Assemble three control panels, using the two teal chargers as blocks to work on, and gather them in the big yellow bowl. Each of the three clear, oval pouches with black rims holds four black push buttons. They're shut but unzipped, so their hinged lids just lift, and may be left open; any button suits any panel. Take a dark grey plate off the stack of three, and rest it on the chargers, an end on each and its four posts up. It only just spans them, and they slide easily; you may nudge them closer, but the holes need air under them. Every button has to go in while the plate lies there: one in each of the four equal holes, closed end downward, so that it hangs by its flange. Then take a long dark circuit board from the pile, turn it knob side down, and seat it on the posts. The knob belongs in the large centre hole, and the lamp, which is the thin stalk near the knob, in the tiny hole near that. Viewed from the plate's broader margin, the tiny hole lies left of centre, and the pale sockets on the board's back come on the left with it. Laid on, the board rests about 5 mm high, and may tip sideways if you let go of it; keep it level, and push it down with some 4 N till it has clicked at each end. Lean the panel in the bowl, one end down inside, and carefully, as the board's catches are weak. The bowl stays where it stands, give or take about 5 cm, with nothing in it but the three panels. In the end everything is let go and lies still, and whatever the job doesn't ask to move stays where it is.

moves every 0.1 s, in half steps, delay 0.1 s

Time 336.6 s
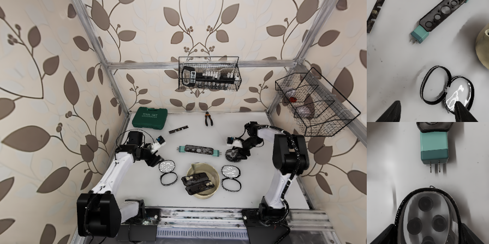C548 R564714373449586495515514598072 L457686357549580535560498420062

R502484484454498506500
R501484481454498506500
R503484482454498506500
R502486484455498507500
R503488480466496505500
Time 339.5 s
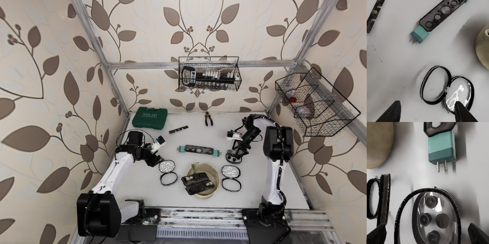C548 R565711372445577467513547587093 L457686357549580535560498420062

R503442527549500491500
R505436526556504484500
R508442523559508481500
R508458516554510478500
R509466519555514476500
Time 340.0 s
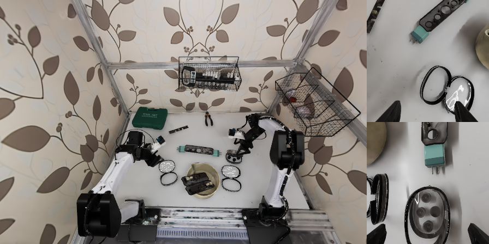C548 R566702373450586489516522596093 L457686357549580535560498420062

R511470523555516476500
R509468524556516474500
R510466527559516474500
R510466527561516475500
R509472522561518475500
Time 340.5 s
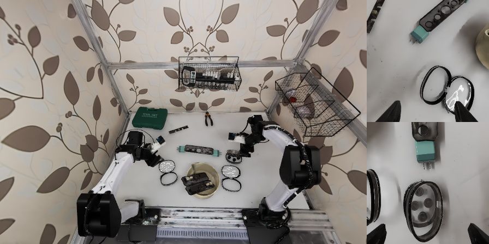C548 R567698372463592516522491597093 L457686357549580535560498420062

R509476522562518476500
R506480519562518476500
R506482519564518477500
R505482521564518480500
R506478522562518483500
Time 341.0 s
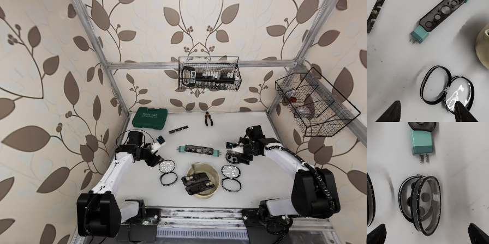C548 R567701366480587545521459589093 L457686357549580535560498420062

R504472528554516488500
R505468531546514492500
R503470530541514495500
R502476521535512496500
R500478517534510498500
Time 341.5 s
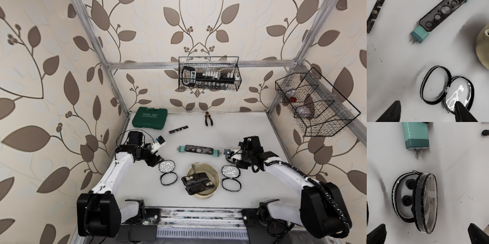C548 R568702366490580559519443580093 L457686357549580535560498420062

R498476516531510498500
R500472520529508501500
R499468524525508503500
R499468524522508507500
R499470522521508505500
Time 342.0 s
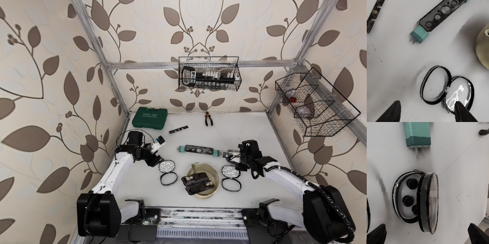C548 R567703365492577563518439577093 L457686357549580535560498420062

R497472520520506507500
R499472519518506506500
R497474518515504506500
R497480515512504504500
R498490509508502503500
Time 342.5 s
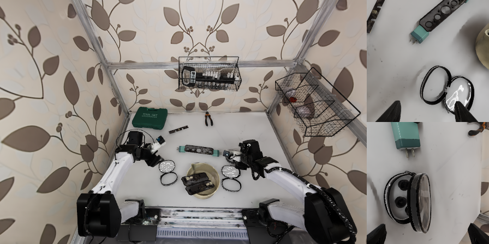C548 R568700367492573568521434573093 L457686357549580535560498420062

R499496504
hold
hold
hold
hold
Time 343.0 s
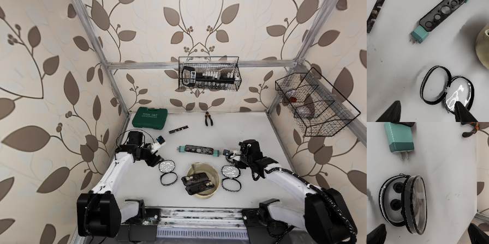C548 R567699368492571570522433571093 L457686357549580535560498420062

R505520504
R508542509503498500500
R509552522
R512552538498496499500
R500524550
R492506554503494502500
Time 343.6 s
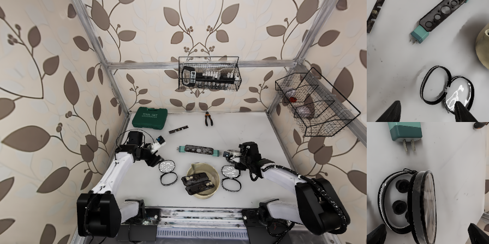C548 R570710370495573568522435572093 L457686357549580535560498420062

R486472552506492502500
R490456547506494502500
R496454542499494502500
R499464534487494501500
R503478532480494500500
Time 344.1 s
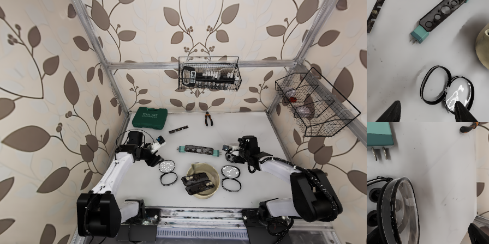C548 R569703379493570571523432569093 L457686357549580535560498420062

R501492528476494502500
R500508510477494501500
R500512507477494501500
R500512507479492502500
R499506514482494501500
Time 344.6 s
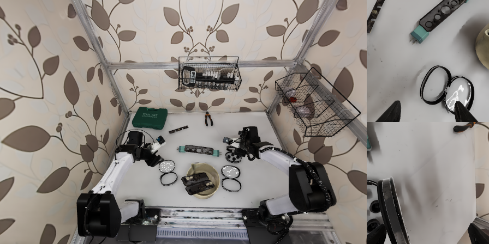C548 R570698385493575566523437574093 L457686357549580535560498420062

R499506514486494502500
R496508512486494502500
R497512510486494502500
R498510513489494502500
R498510513489494502500
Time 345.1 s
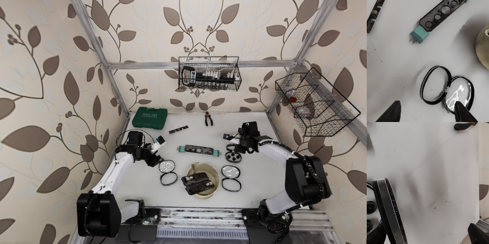C548 R571698389492578562523441578093 L457686357549580535560498420062

R497508508490494503500
R496508505492494501500
R496508499493494502500
R496508499494494501500
R496508499494496501500
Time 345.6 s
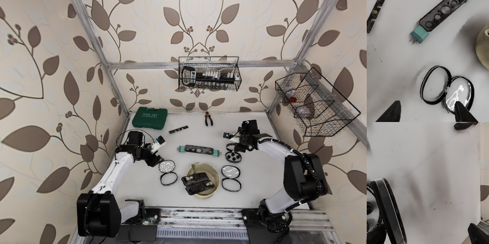C548 R571698390492579560523443579093 L457686357549580535560498420062

R497508500494496501500
R497508500494496501500
R497504500
hold
hold
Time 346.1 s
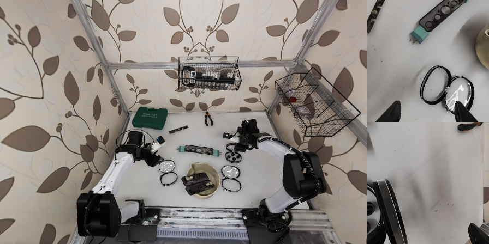C548 R571699390490581558522445580093 L457686357549580535560498420062

hold
hold
R504502508503500500500
R507504515506500499500
R507506520507500500500
R507506525508500499500
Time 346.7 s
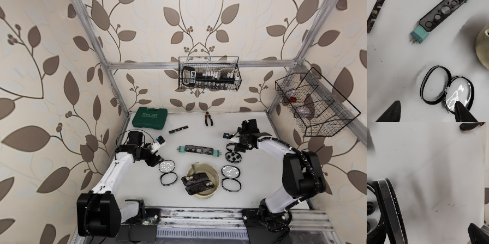C548 R571700390490581558522445581093 L457686357549580535560498420062

R504506528507500500500
R503506530506500499500
R504508535507500500500
R504510538507500500500
R504516538507500500500
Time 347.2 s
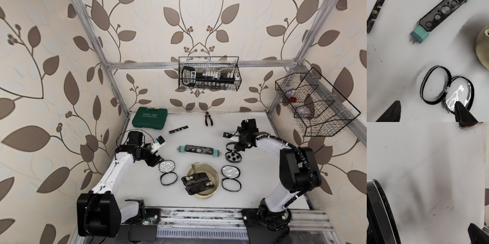C548 R572703394491581558522445580093 L457686357549580535560498420062

R503518537507500500500
R502520534507500500500
R502522531507500500500
R501492518509500502500
R502462507509500502500
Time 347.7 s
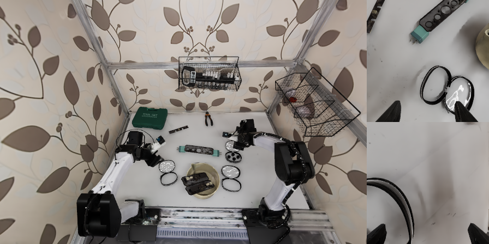C548 R573709399491581558522445581093 L457686357549580535560498420062

R498442486505496504500
R494430468500492507500
R483444453489486512500
R473468443479482515500
R465496432470478517500
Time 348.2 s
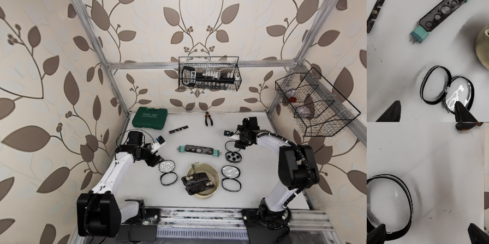C548 R572702396485581556521447582093 L457686357549580535560498420062

R463508426464476518500
R464504424466474519500
R463500428467474521500
R472502444477480515500
R473504445475482514500
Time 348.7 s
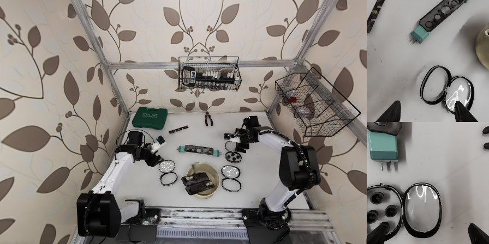C548 R566702385470588537513465593093 L457686357549580535560498420062

R475506449476484512500
R477506453478486513500
R481508459480488510500
R483508463481490509500
R485506467484490508500
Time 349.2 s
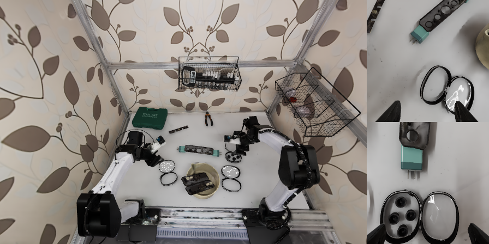C548 R562702379462589526507475597093 L457686357549580535560498420062

R484506468484490508500
R484506468484490508500
R484508468484490508500
R485506469487492508500
R489504474489494504500
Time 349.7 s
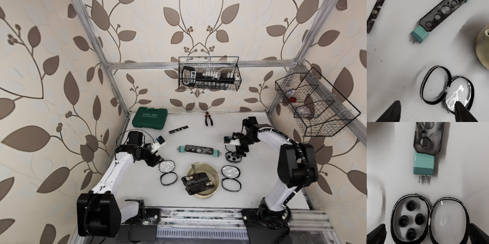C548 R560703376458589518503481598093 L457686357549580535560498420062

R491504481492496504500
R493504482492498504500
R493504485493498502500
R493504485493498502500
R495504486494498501500
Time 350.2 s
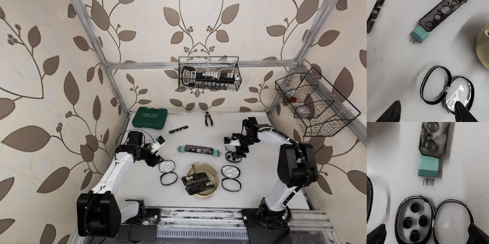C548 R560703374456589516502483599093 L457686357549580535560498420062

R497502490
R498502493
R500502497
hold
hold
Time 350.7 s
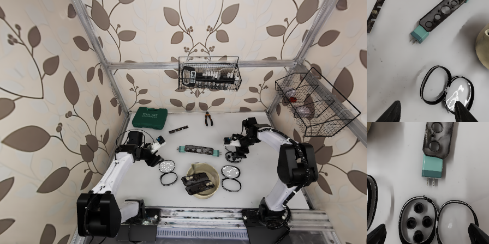C548 R560703373456589514502486599093 L457686357549580535560498420062

hold
R498512499497490500495
R498524496496482499495
R495534496496472499494
R495534496497470498494
R496528499498470499494
R496520499498474499494
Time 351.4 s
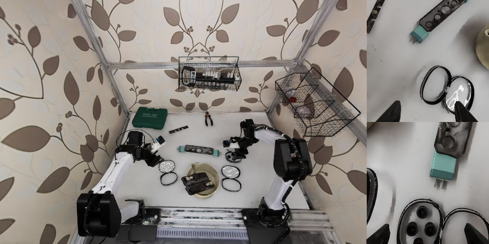C548 R559710372455589505490490599084 L457686357549580535560498420062

R497514498498478499494
R495512496498482499494
R495514496497484500494
R495516496497484500494
R494516495496484499494
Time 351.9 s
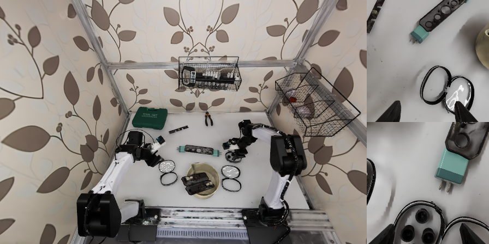C548 R559713372455590498478491597073 L457686357549580535560498420062

R495510494498486499494
R496504495498490499494
R496500495498494499494
R496500495498496499494
R498500496498498499494
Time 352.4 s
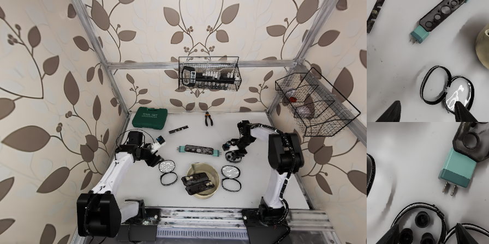C548 R559715372456589495473492596062 L457686357549580535560498420062

R498500496498498499494
R498500496498498499494
R500500497498498499494
R501500498498500499494
R501500498498500499494
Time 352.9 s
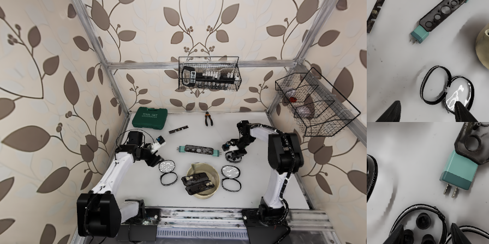C548 R558715372456589494472492596051 L457686357549580535560498420062

R500500500500500500494
R502500501500500500494
R502500501500500500494
R502500501500500500494
R500500500500500500494
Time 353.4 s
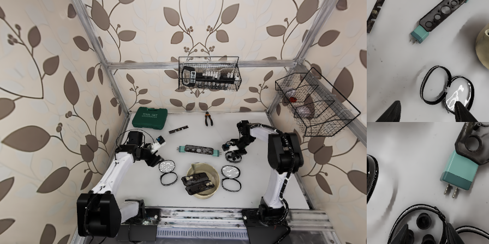C548 R558715372456589494472493596040 L457686357549580535560498420062

R500500500500500500494
R500500500500500500495
hold
hold
hold
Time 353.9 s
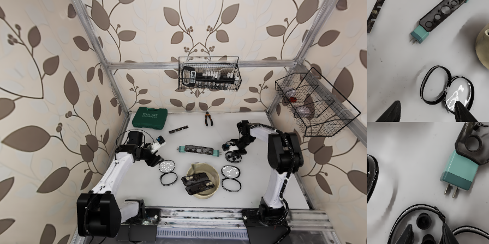C548 R558715372456589494472493596032 L457686357549580535560498420062

R501508498498502499500
R502514497496502499500
R502520494494502498500
R502522494493502500500
R504520495494502498500
R504520495494502498500
R502514497
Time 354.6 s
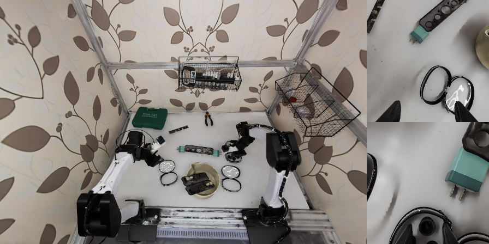C548 R558718371456589490472497596032 L457686357549580535560498420062

R504510498
R503504500
R503504500
R503504500
R503504500
R503504500
R503504500
R503504500
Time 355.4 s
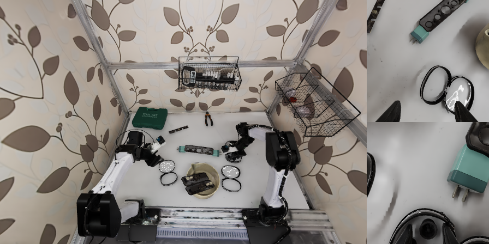C548 R558720371456589489472497596032 L457686357549580535560498420062

R504504498
R502502497
R502502497
hold
hold
